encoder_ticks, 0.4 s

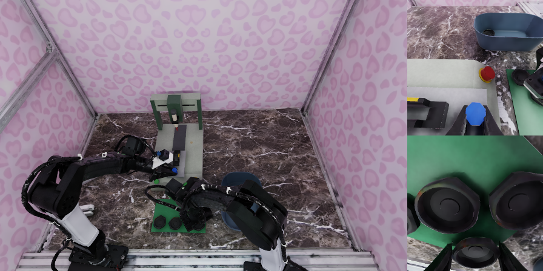R joints 61 108 68 -54 -1 24, 144 -33 22, -6 -6 -100, 60 -80 1, 51. L joints -13 98 49 -8 54 52, 313 86 94, 11 -87 -48, -99 -12 0, 19. Camera -123 -116 898, 62 10 -78, 12 -99 -3
2740,3273,2820,1428,2040,2321,51,1898,3159,2600,1963,2668,2638,19

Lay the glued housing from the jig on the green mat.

2740,3271,2820,1428,2040,2321,64,1898,3159,2600,1963,2668,2638,13
